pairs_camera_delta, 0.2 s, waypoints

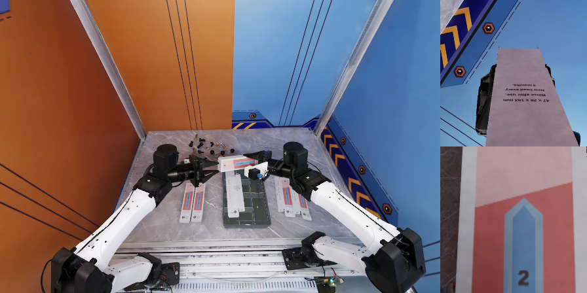R 101 58 703, -84 -15 52, 2 -97 -25, 48. L -17 76 660, 91 -10 41, 0 -97 -23, 27. Camera 847, -3 -67 -74

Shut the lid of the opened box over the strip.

R: position x=-2 y=+1 z=+0 rotation rx=+0.0 ry=-0.2 rz=+0.0 grip=-12 | L: position x=-8 y=-4 z=-10 rotation rx=+1.3 ry=-0.1 rz=-0.3 grip=-1
